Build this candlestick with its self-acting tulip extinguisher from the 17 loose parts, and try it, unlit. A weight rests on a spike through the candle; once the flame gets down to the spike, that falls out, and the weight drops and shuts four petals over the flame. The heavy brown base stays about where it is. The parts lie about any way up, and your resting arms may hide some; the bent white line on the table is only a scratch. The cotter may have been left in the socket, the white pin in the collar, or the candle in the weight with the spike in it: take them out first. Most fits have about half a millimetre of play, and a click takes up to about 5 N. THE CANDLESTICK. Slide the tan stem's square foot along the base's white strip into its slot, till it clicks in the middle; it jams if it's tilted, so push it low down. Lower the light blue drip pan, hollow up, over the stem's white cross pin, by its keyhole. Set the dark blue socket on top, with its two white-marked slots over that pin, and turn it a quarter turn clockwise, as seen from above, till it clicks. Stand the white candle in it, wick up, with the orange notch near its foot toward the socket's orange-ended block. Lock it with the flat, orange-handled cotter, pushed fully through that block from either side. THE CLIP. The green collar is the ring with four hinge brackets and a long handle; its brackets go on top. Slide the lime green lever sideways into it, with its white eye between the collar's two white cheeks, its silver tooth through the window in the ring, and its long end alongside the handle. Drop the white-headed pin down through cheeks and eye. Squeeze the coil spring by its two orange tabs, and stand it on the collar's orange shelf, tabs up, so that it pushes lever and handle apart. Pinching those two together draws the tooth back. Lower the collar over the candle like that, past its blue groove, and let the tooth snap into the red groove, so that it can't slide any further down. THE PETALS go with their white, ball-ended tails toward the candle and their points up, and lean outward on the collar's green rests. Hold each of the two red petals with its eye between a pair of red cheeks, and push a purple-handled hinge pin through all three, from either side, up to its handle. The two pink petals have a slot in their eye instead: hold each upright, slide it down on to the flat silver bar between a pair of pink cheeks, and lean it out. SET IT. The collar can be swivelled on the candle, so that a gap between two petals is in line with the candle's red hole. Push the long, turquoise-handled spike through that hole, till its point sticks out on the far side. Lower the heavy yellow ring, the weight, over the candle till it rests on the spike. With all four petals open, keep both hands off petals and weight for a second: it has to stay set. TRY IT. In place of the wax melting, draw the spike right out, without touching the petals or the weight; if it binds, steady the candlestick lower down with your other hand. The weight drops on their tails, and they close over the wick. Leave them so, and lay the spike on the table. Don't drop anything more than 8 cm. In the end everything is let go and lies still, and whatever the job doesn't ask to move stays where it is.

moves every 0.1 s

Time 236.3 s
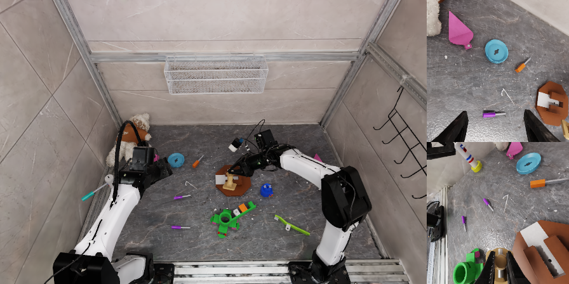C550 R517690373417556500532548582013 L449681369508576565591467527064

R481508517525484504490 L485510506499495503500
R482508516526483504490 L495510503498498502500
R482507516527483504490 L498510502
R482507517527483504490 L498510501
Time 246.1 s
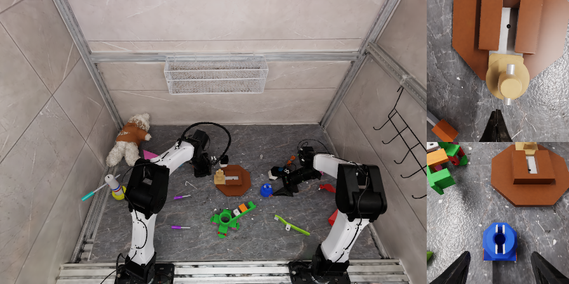C550 R566713366429571497498502600070 L498712382534594507509504400000

L501519496495506503500
L502518497496504502500
L503517498496504502500
L503515499497503501500
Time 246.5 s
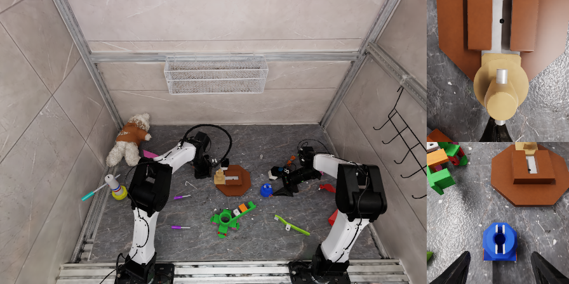C550 R566713366429571497498502600070 L499716381532595504504503400000

L503516500497503501500
L503515500497503501500
L502513500498502501500
L502509500
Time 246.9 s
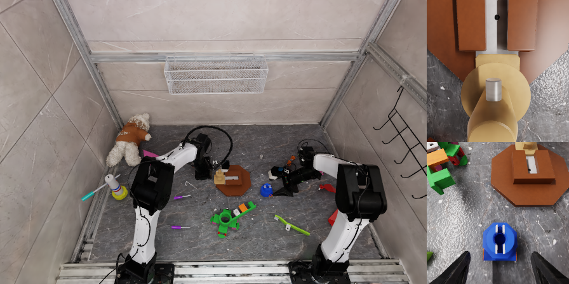C550 R566713366429571497498502600070 L499718381532595502501502400000

L501507501
L500507500
L500507500
L500507499497500501500
L500507500
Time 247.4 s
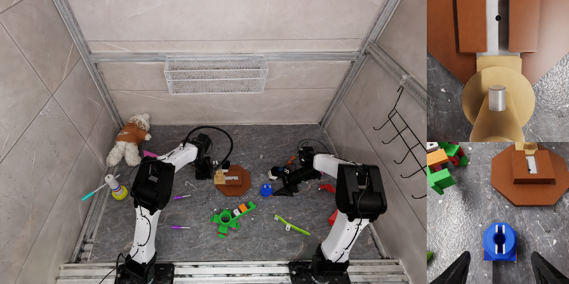C550 R566713366429571497498502600071 L500719381532595502501502400000

L500505500
L500502499
hold
hold
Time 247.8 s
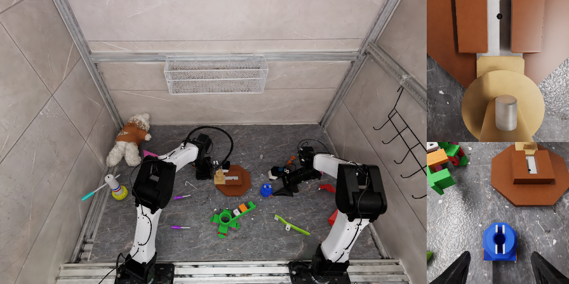C550 R566713366429571497498502600071 L500720382531595501501501400000

hold
hold
hold
hold
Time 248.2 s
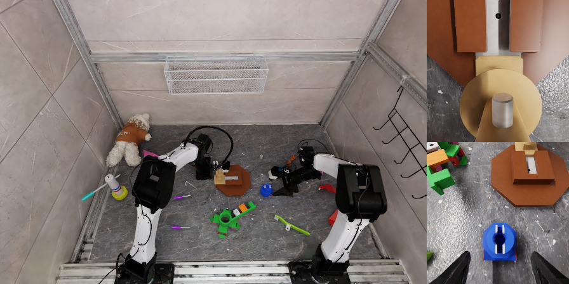C550 R566713366429571498498502600071 L500720381531595500501500400000

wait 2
L503501499
L506501499
L507502499500499501500
L509501499
L509501500
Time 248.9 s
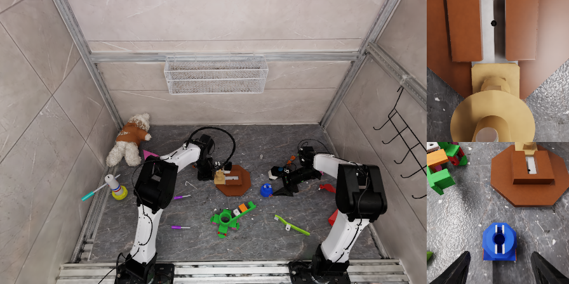C550 R566713366429571498498501600071 L502721380531595500499500400000

L506501501
L506501502
L506501502
L506500502
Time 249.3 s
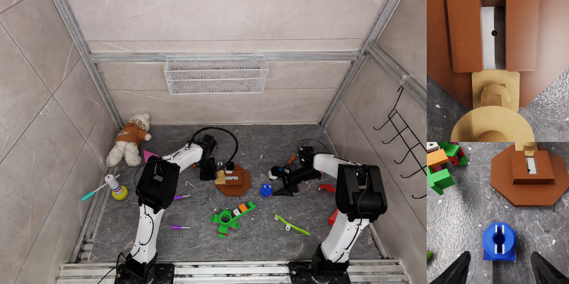C550 R566713366429571498498501600071 L504721381531595500499500400000

L507500501
L509500501
L509501501
L511502500
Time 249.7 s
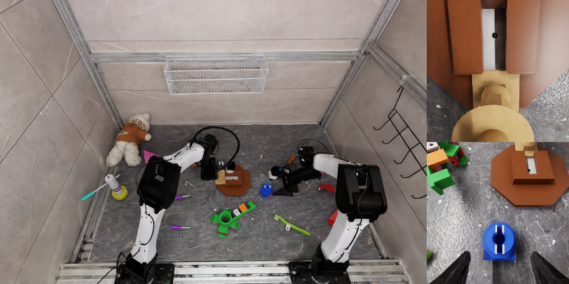C550 R566713366429571498498501600071 L505720381529596500500499400000

L514502501
L515502501
L518502501
L521503501501500497500
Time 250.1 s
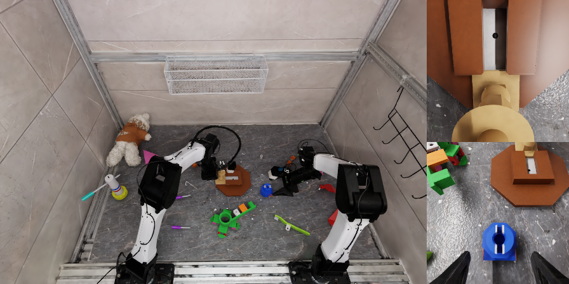C550 R566713366429571498498501600071 L505720380527596499501498400000

L522503501502500496500
L525503501502501496500
L527503502502501495500
L528504502502501495500
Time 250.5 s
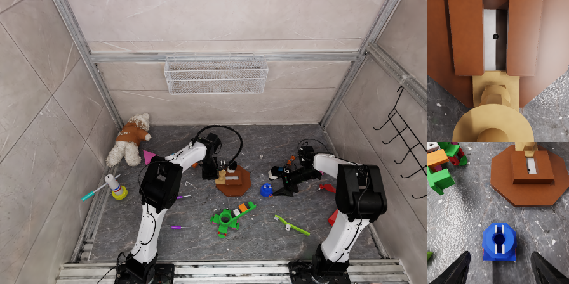C550 R566713366429571498498501600071 L505719380525597499502498400000

L531505502502501494500
L533505502502501493500
L534506502502502493500
L537506502503502492500
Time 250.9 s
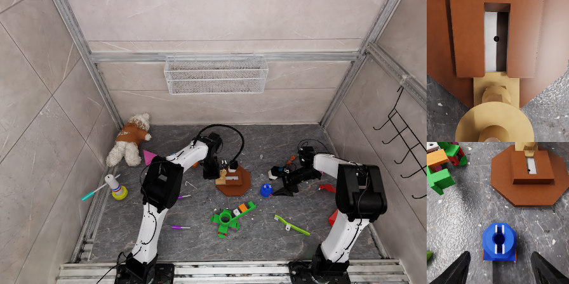C550 R566713366429571498498501600071 L506719381523597498503497400000

L500500500500500500500
L500500500
L502501499
L503501500
L502500501501500492500
L502500502502501484500
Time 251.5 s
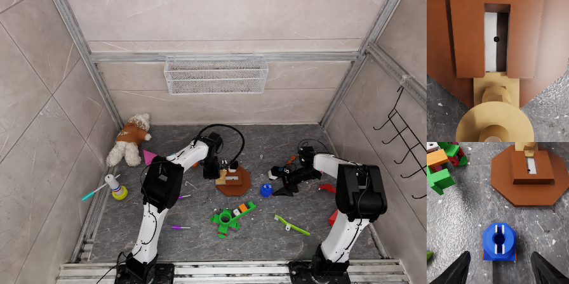C550 R566713366429571498498501600071 L505719380524597498503497400000

L502500501502501477500
L506497502504502473500
L510489506506503470500
L512480508509503469500
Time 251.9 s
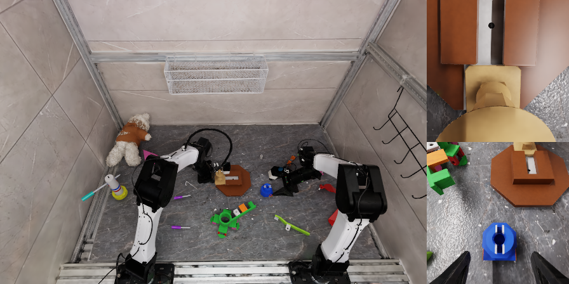C550 R566713366429571498498501600071 L503724379542591496504494400000

L513478508508503475500
L514477507508503481500
L512478507507502488500
L511479504506502490500
